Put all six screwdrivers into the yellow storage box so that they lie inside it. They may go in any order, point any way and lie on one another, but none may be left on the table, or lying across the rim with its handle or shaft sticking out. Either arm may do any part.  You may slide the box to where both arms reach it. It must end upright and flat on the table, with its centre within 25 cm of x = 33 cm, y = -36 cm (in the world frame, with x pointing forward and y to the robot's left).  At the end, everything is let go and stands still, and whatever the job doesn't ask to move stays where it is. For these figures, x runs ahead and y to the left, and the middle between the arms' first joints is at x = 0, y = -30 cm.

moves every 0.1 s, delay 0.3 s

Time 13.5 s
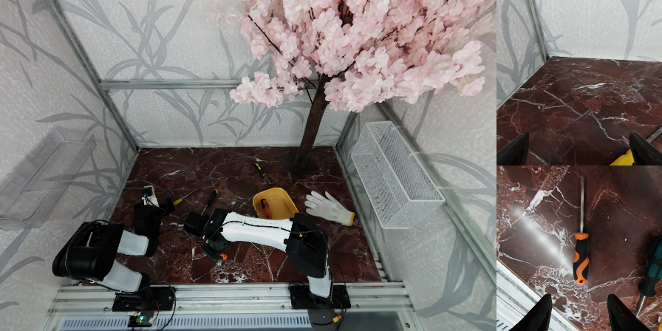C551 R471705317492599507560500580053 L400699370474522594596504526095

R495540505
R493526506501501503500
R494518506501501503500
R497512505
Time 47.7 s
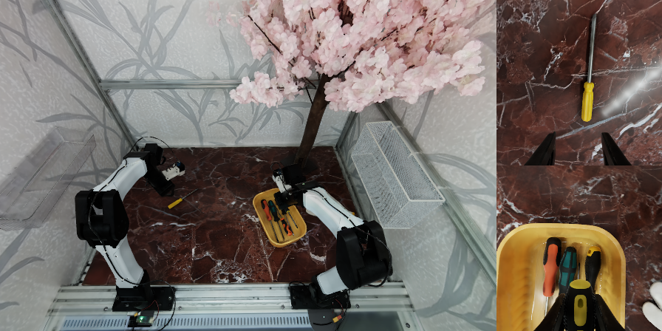C551 R533702365482591537591501542025 L411700375508598516572506430044

R499486506505502501490 L502506489495502499500
R499486505505502501490 L502504492497501499500
R499487505504501500490 L502502495
R499489504503501500490 L502501497
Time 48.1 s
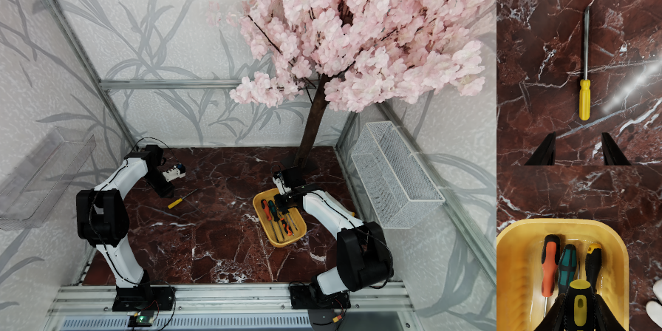C551 R533702366482590539591501541025 L411702373508599512569504428044

R500493504
R500495503
R500497501
hold
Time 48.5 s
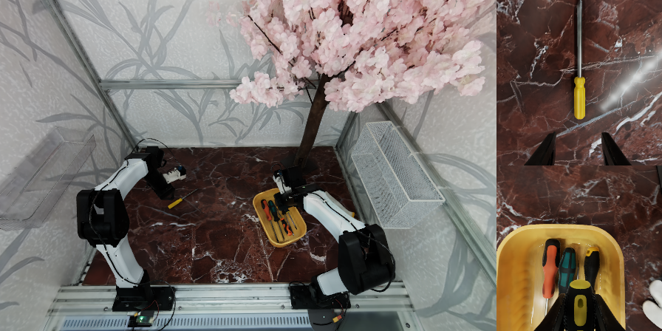C551 R533699367482589542592500540025 L412702372509599510569502428044

hold
hold
L500498501
R500501498
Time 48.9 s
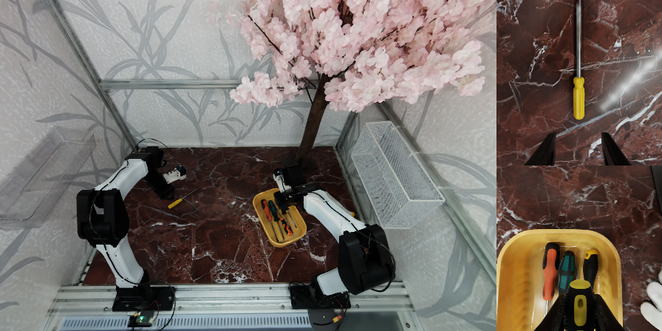C551 R533698368482589542592500539025 L412702372509599510569501428044

hold
hold
hold
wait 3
R500509500
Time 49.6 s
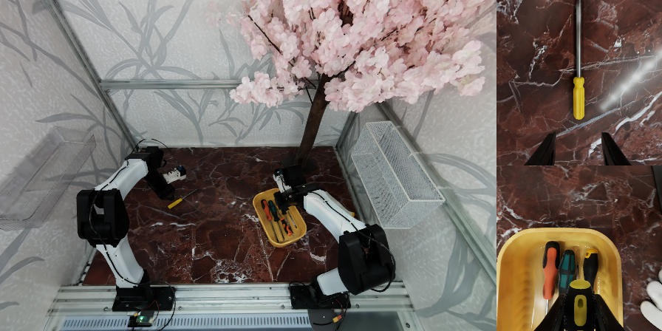C551 R533699367482589542592500539025 L412702372509599510569501428044

R499517499
R499531499
R500544499
R500545500
R500542503
R499530505
R499522505
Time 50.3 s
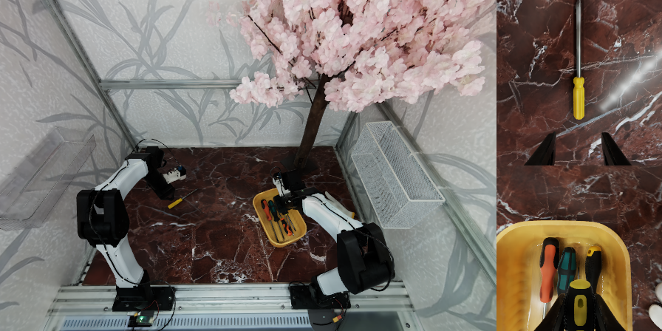C551 R533707366482589541592500540025 L412702372509599510569501428044

R500516504
R500514501
R501514498
R502515497
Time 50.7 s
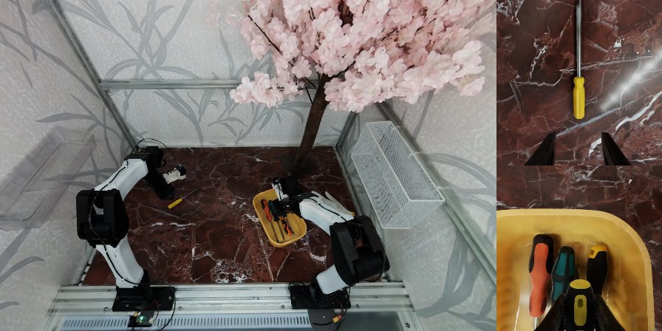C551 R532712367482588543592500540025 L412702372509599511569502428044

R502515496498501499514
R502516496498501499512
R502513496498501499510
R501508498
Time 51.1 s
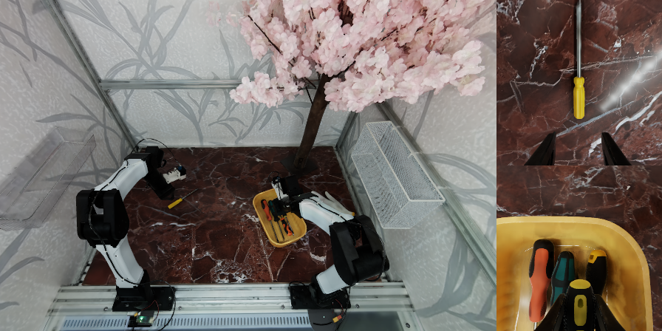C551 R532712368481588544592500539026 L412702372509599511569502428044

R500503500
hold
R500482499
R501462499
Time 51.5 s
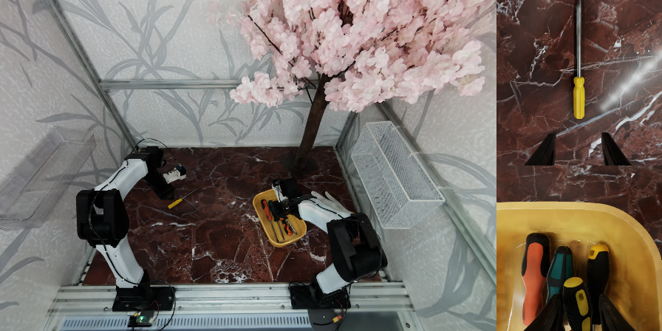C551 R533715367482588543592500539037 L412702372509599511569502428044

R507443506 L501510502
R512429515 L503519504
R525444525 L504534504
R538468528497499499500 L504545507
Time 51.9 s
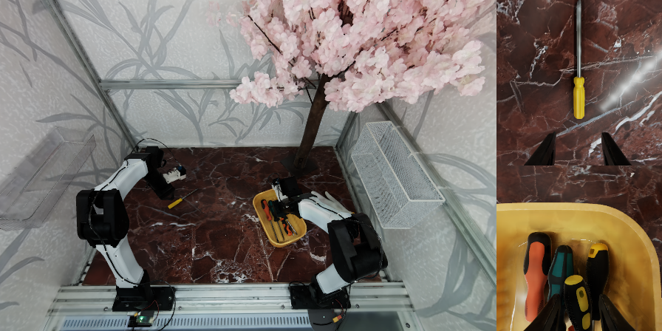C551 R532709368483589542592500539037 L412702372509599510569502428044

R541490529494497499500 L504548508
R537502529493495499500 L505547510
R524504521494494501500 L504535510
R515501514497494501500 L502526509
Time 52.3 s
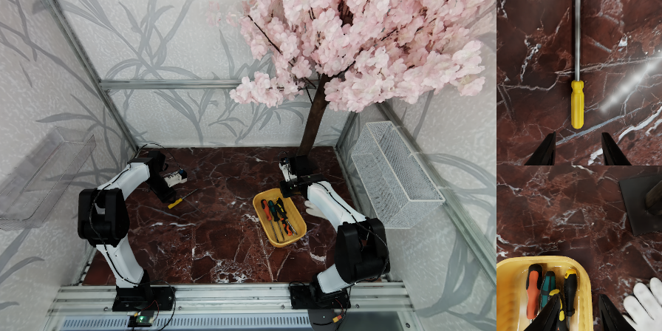C551 R542693381485587548594498534037 L412711371509599510570501428044

R505498505499495502500 L501518507
R501496501499495502500 L500515504
R500494500499497502500 L500514501
R500494500499497501500 L500514500
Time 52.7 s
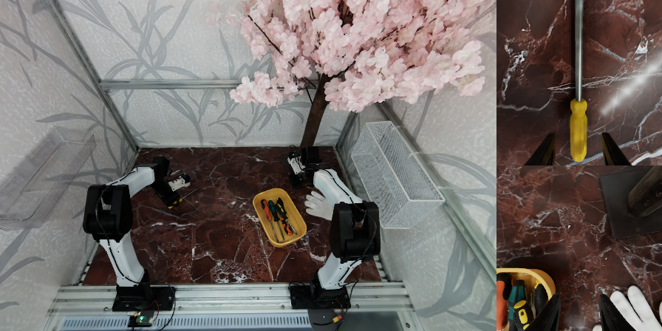C551 R549697388485589543593499536037 L413717373509599512570502428044

R501494500 L500514499497500500500
R501494500 L500512498497500500500
R501496499 L500507499
R500498499 L500502500
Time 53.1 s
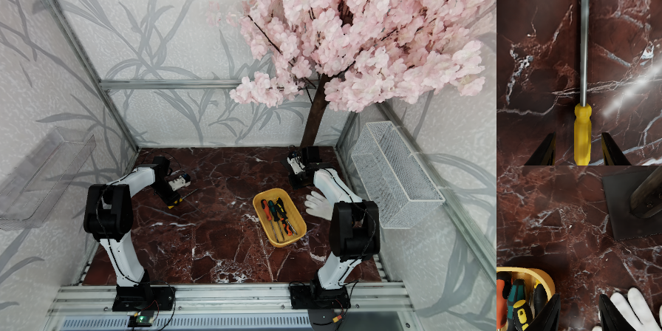C551 R549696388483589543592499538037 L413719374509599512570502428044

R500500498
hold
hold
hold
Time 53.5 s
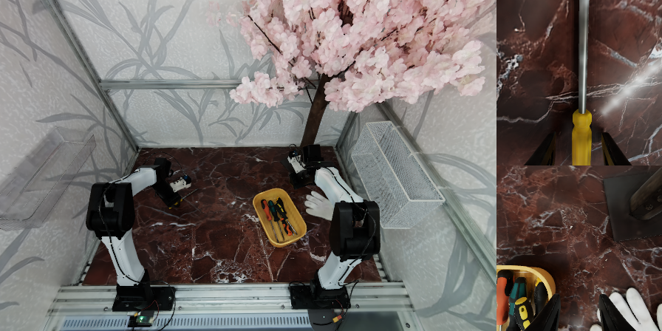C551 R549695388482589542592500540037 L413721374509599510570501428044

hold
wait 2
L500499500500500500460
L500499500500500500460
L500499500500500500476
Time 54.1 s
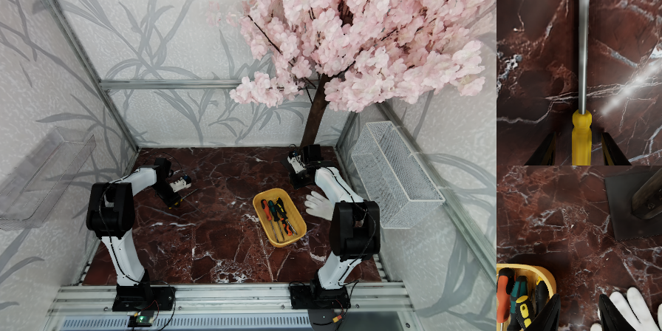C551 R549695387482589542592500540037 L413721374509599510570501428044

L500499500500500500484
L500499500500500500484
L500499500500500500484
L501481500
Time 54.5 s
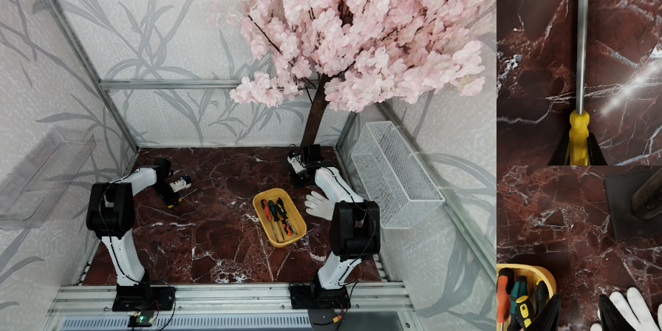C551 R549695387482589542592500540037 L413721374509599510570501428017

L501462500
L512442498501497499490
L522429495502494498490
L545438485502487496490
L561454477502481494490
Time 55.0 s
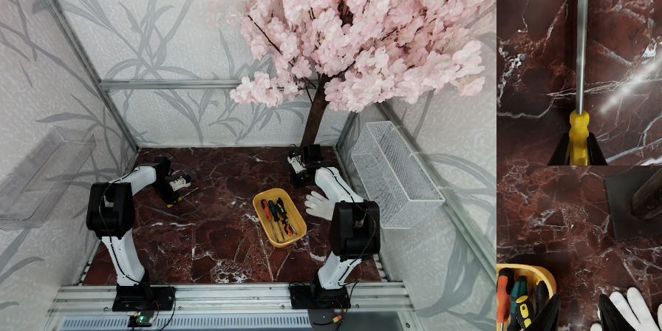C551 R549695387482589542592500540037 L414716375509599509570500429017

L575473470500475492490
L580483469499471491490
L581486471499467490490
L581484476501464489490
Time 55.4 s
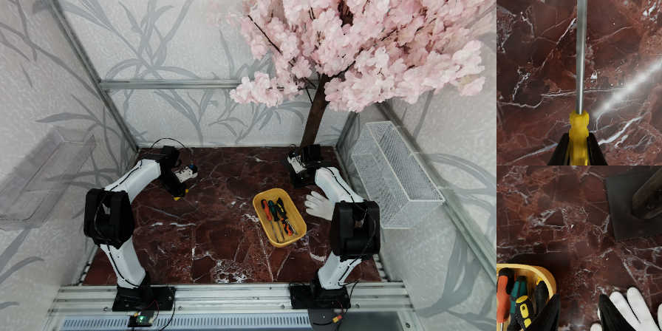C551 R549695387482589542592500540037 L432701370511599513577500436017

L580483480502463488490
L580482483503462488490
L581481487503462487490
L584482491503462487490
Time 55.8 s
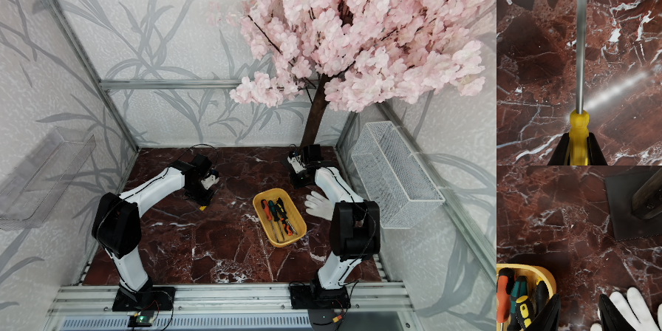C551 R549695387482589542592500540037 L461700358515598510590491457017

L585488491501462487490
L584493490500463488490
L583493489500463487490
L583492489500463487490
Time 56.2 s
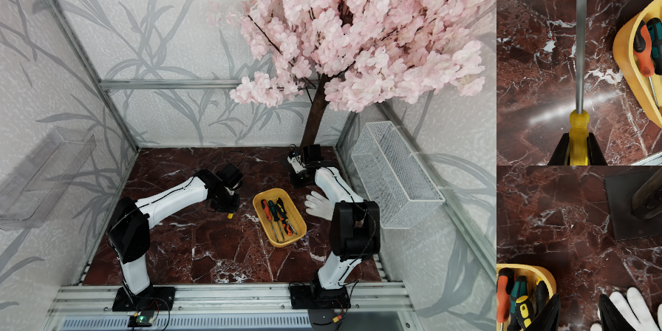C551 R549695387482589542592500540037 L490696350520597516597482485017

L575492491500466487490
L567494492499468488490
L543497497499474492490
L527500500499480495490
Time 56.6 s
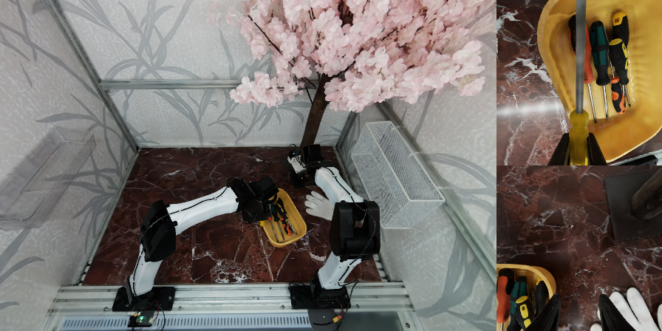C551 R549695388482589542592500540037 L520696343526594520595471513017

L508499505501486498490
L500497509502490500490
L497496509503494500490
L498496509503496500490
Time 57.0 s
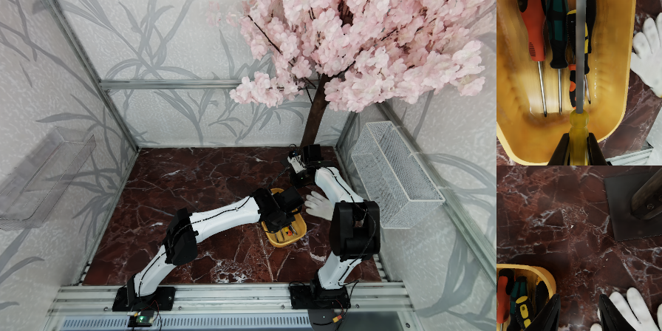C551 R549695388482589542592500540037 L533697339529593522588465531017

L498497508503498500490
L499497507503498500490
L499497506503499500490
L500497505
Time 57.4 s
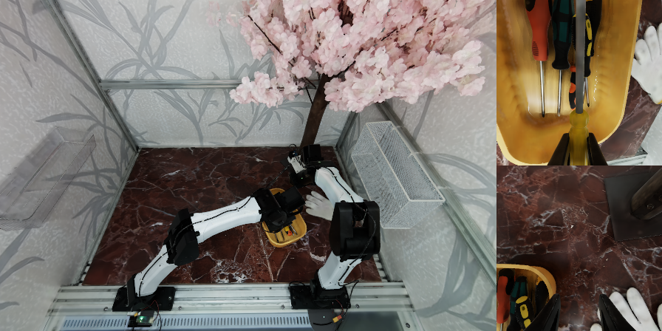C551 R549695388482589542592500540037 L533697339528593523587465535017

L500497504
L501497503
L501497502
L501497502
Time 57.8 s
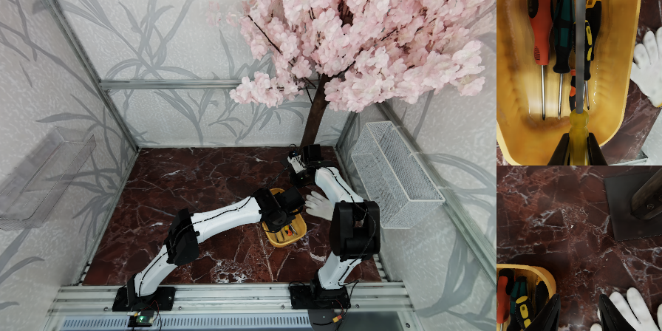C551 R549695388482589542592500540037 L532697340527593525587465535017

L501498502
L501498502
L501498501
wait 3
L502508500
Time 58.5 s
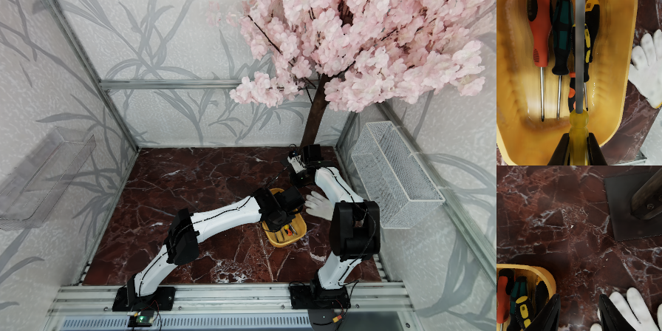C551 R549695388482589542592500540037 L533696341528593526587464535017

L504518500500499500490
L503533499
L500548498
L499550497
L502541499
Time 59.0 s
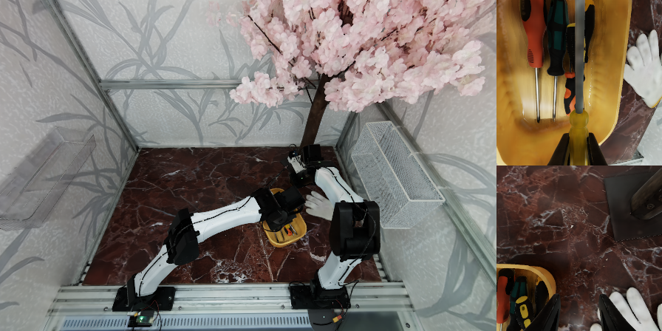C551 R549695388482589542592500540037 L534698341530592527586462535017

L504529500
L503523500
L500518499
L499516498
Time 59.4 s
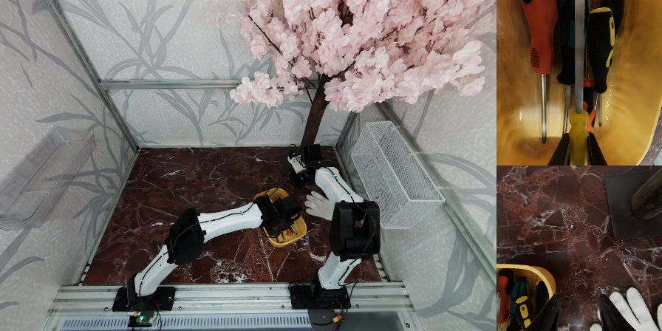C551 R549695388482589542592500540037 L533710341528592526586464535017

L497515497
L496515496499499503490
L495515496498499503514
L494516496498499504512
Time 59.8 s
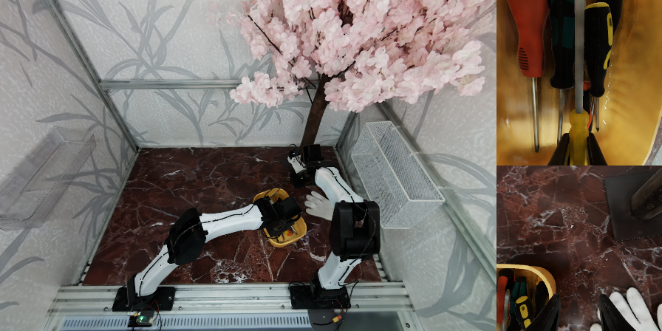C551 R549695388482589542592500540037 L535710342530591527585461535017

L495514496498499503510
L496511497499499503500
L498505497
hold
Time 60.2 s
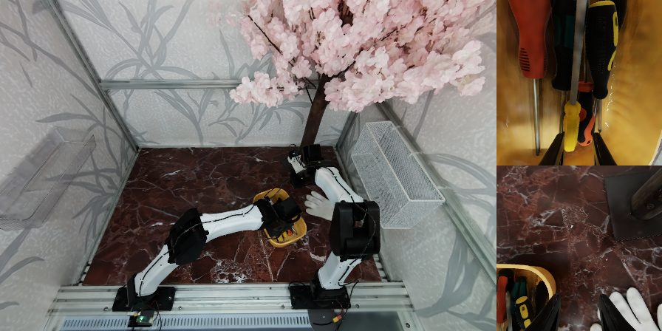C551 R549695388482589542592500540037 L534713341529592527586463535028

L499479499
L499459499
L491439495
L483429491
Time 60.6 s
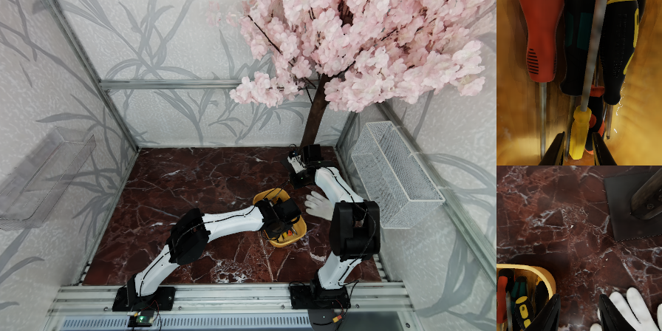C551 R549695388482589542592500540037 L533714341527593527586465536028

L463444481
L453451476
L457466478
L471478484501501496500
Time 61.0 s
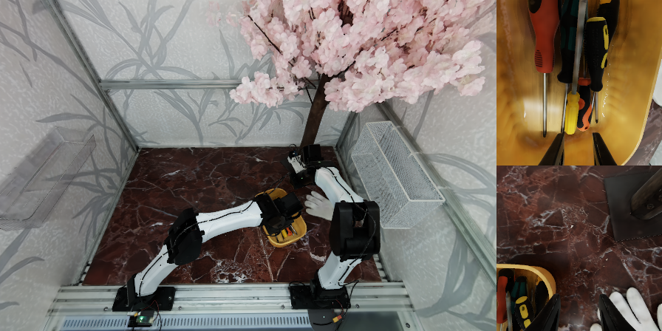C551 R549695388482589542592500540037 L530702340525593526587466537028

L491485493502501495500
L499488497502501496500
L505483499502501495500
L504483499502501495500
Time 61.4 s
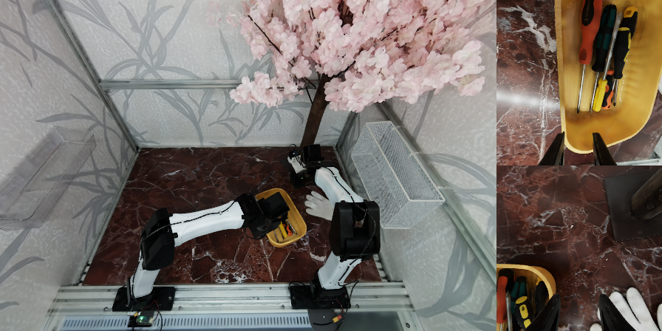C551 R549695388482589542592500540037 L516698334523594525587469538028

L504483499502501495500
L503483499501501496500
L502484498501501496500
L501486498501500497500
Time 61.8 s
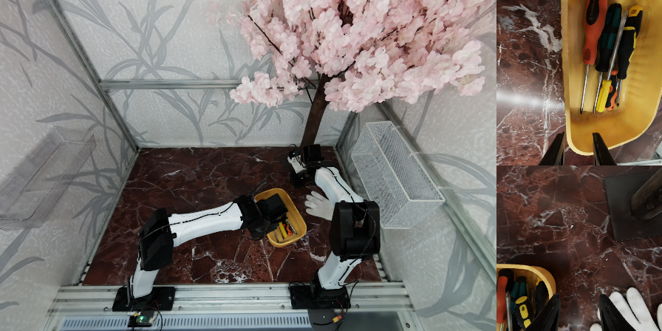C551 R549695388482589542592500540037 L517697334524594526587468537028

L501491498
L501497499
hold
hold
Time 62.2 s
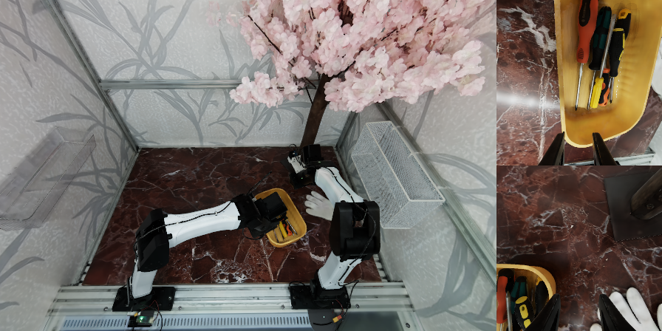C551 R549695388482589542592500540037 L518693334527592527586464537028

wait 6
L500502500
L500503499
L500503500
L500503500
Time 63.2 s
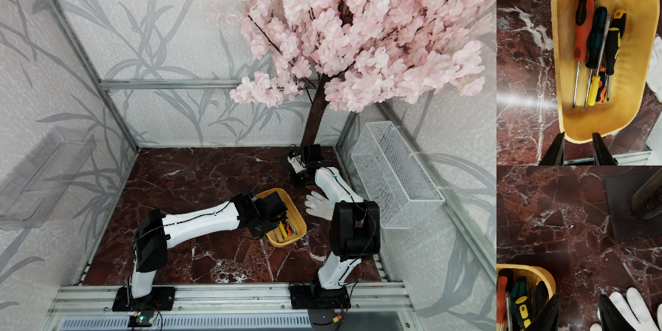C551 R549695388482589542592500540037 L518693334528592527586464537028

L500503500
L500503500
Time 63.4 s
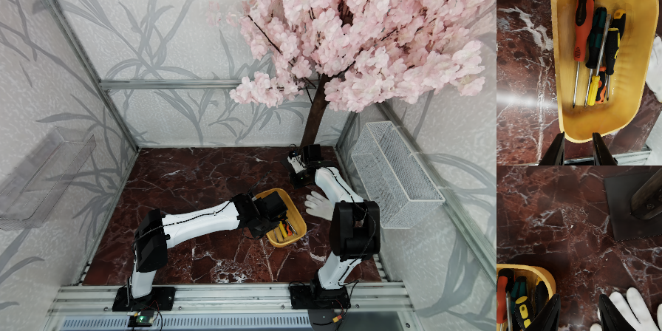C551 R549695388482589542592500540037 L518692334528592527586464537028

done
